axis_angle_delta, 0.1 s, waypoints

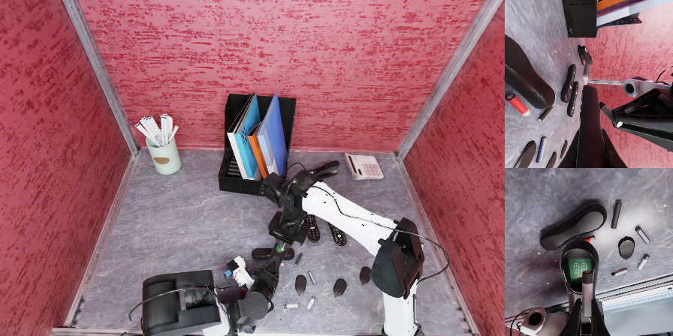R 242 -24 146, -18 9 -98, -48 -88 1, 9. L 205 2 109, 87 -47 -13, 12 -5 99, 20. Camera -111 81 910, 65 -1 -76, -1 -100 1

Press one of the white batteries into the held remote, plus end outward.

right position: 0.0 0.2 -1.2; rotation: 0.28 0.91 0.29 2.6; gripper: 0.0
left position: 0.0 0.0 0.0; rotation: 0.89 0.18 -0.41 0.2; gripper: 0.0
